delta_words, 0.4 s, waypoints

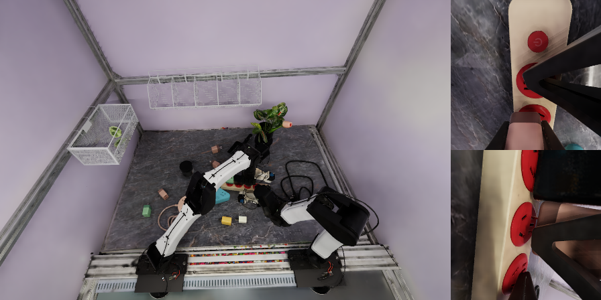R 137 835 427, -12 51 85, -7 -86 50, 0. L 89 818 447, 5 100 5, -16 6 -99, 27. Camera 876, -3 78 62, 100 3 0

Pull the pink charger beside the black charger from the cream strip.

R right 7 down 21 near 12 tipnear 4 ccw 1 tipright 3 L right 8 up 53 away 7 tipaway 5 tipright 5 close 27
